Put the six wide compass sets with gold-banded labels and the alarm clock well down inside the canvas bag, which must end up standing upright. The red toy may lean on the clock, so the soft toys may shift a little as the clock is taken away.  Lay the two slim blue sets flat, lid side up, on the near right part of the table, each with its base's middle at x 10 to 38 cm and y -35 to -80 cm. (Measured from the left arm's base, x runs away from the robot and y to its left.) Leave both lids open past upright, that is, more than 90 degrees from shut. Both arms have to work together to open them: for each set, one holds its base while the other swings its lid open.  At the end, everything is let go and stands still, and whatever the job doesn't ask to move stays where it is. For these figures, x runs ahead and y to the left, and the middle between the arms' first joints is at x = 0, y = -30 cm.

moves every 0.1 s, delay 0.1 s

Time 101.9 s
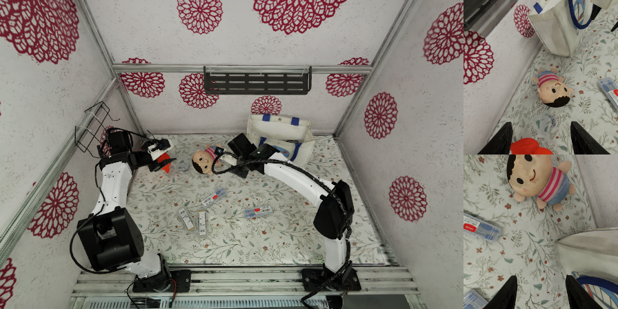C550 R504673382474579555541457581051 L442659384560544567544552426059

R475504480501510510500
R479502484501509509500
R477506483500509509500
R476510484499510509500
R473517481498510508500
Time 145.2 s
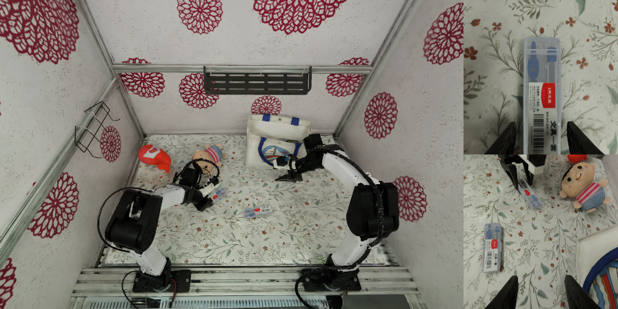C550 R547679373422561510495478597049 L474720362534588533562505422051

R491507477498493519500
R490510478497493519500
R490515478495493519500
R490518481494493518500
R490516483495494517500
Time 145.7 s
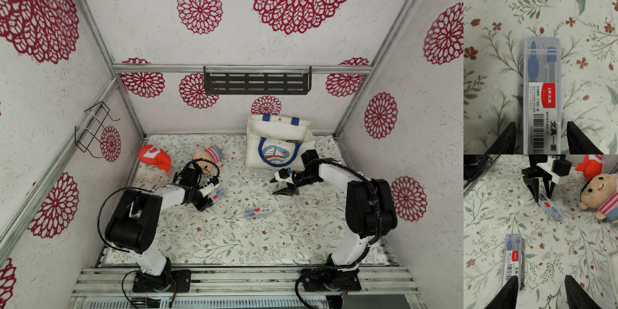C550 R544689363412547498491487599049 L474720362534588533562505422051

R491509486497495515500
R492504489498496513500
R493500492499497512500
R493500492498498511500
R493499491498498510500
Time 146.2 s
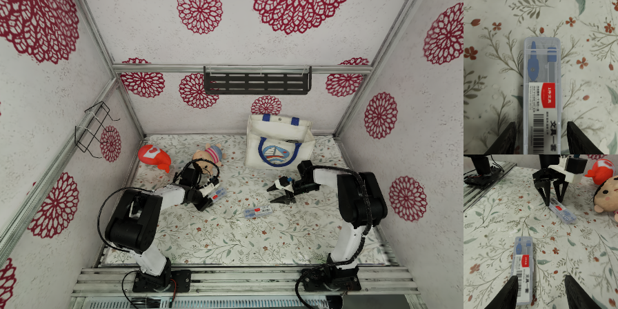C550 R543698359407536491487491599049 L474720362534588533562505422051

R494498492498498509500
R494497494498498508500
R495498494498498507500
R495498493497499507500
R496496494497499507500
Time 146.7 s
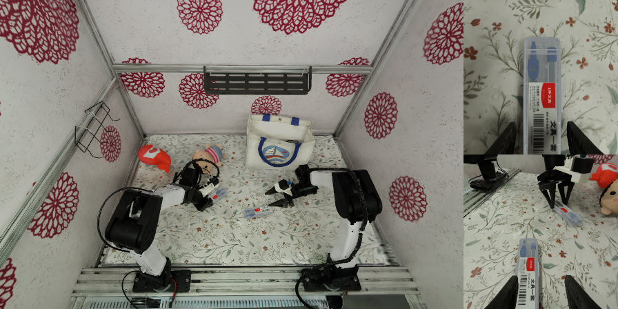C550 R541701357406531488485493599049 L474720362534588533562505422051

R497494495498500506500
R497492497499500505500
R498491497499500505500
R498490498499500505500
R498490498499500505500
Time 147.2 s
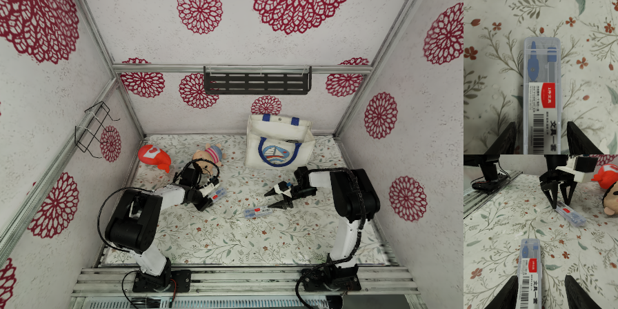C550 R541702356405529487485494599049 L474720362534588533562505422051

R499491498498500504500
R499494498
R500496498
R500497500
hold
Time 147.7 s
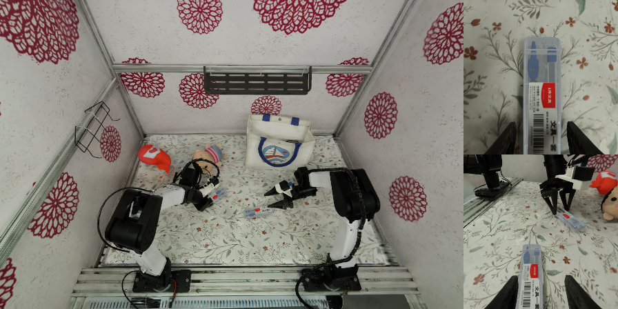C550 R540700356404525487485495599049 L474720362534588533562505422051

hold
hold
hold
R500499502
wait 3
L500501500500500500460
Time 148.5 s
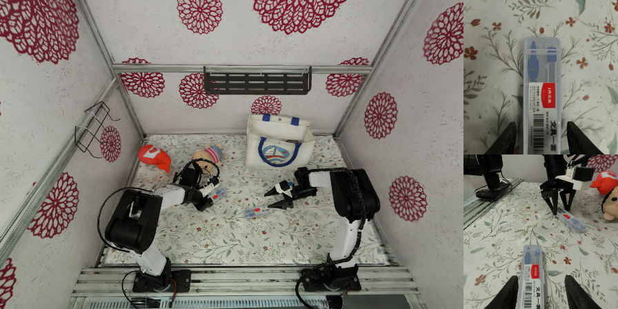C550 R540700356404525487485495599049 L474720362534588533562505422051

L500501500500500500460
L500501500500500500465
L500500500500500500465
L500501500500500500465
hold
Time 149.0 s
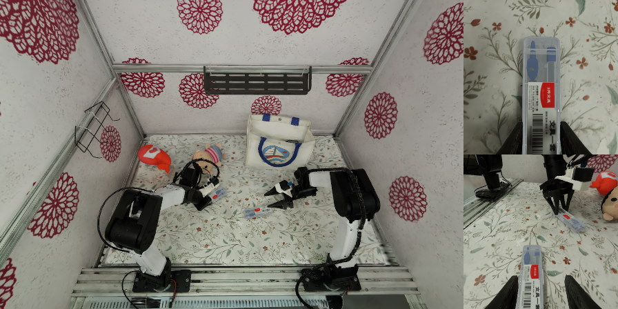C550 R540700356404525487485495599049 L474720362534588533562505422036

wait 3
L500489500
L500478500
L507468497501503499490
L515460498503506497490
L527465493504512495490
L535473486503516494490
L535482484502516494490
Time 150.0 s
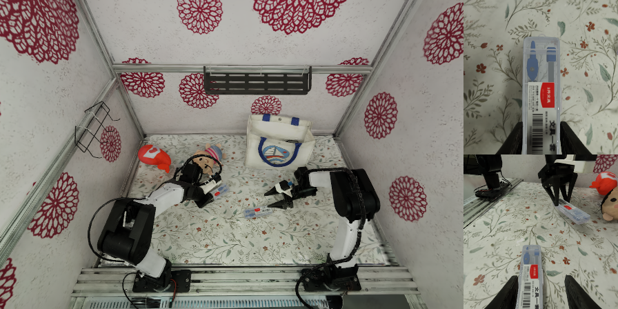C550 R540700356404525487485495599049 L478710360537587533558507419036

L538484483503516493490
L541483485505517491490
L541483486505517491490
L543485487506517490490
L542487489506516490490
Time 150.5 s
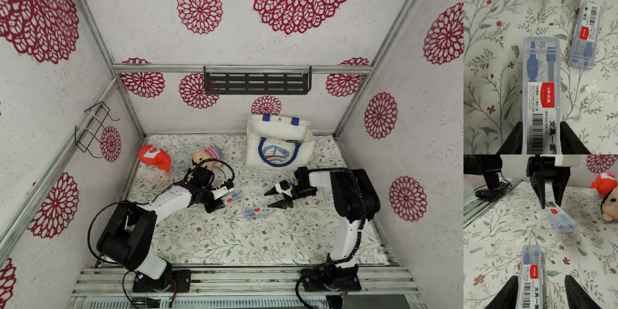C550 R540700356404525487485495599049 L492707353547584526540505409036

L540489492506515490490
L533491494505512491490
L529494499504510493490
L525496502503509494490
L523497504503508494490
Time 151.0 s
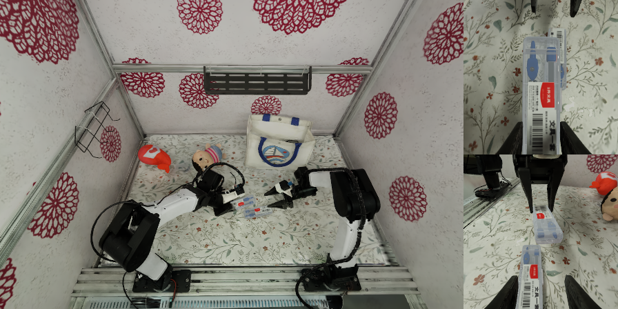C550 R540700356404525487485495599049 L503705348556580522527507404036

L522494506503507494490
L521491507504506494490
L521491507504506494490
L520492506503506494490
L519493506503506494490
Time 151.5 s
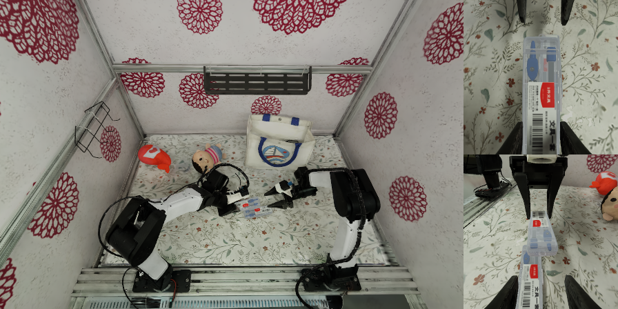C550 R540700356404525487485495599049 L507706348559579520522508403036

L517493505503505495490
L515492505503504495490
L512492505502504495490
L511492506502503495490
L510493506502503496490
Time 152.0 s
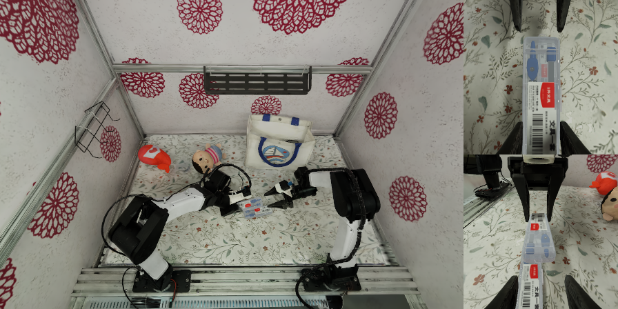C550 R540700356404525487485495599049 L509706348560578519519508402036

L510493505502503496490
L508494505502502497490
L505496502501502497490
L502499501
hold
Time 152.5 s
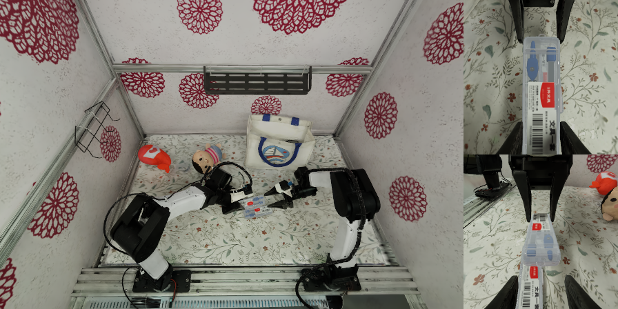C550 R540700356404525487485495599049 L512704350563575519517509402036

hold
hold
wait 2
R496499498
R492499496501501500500
R489499494
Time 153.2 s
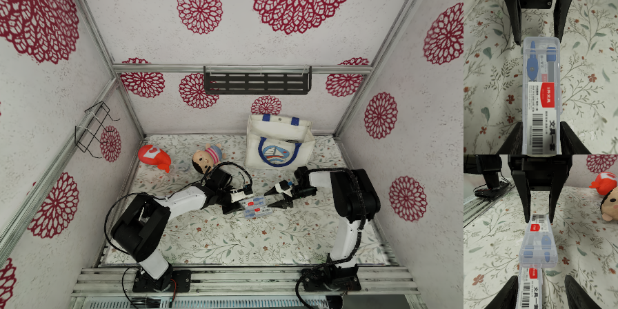C550 R540699356404525487485493599049 L512704350564575518517509402036

R492502494
R493504498
R493507499497501500500
R492508497497501500500
R491507496497501500500
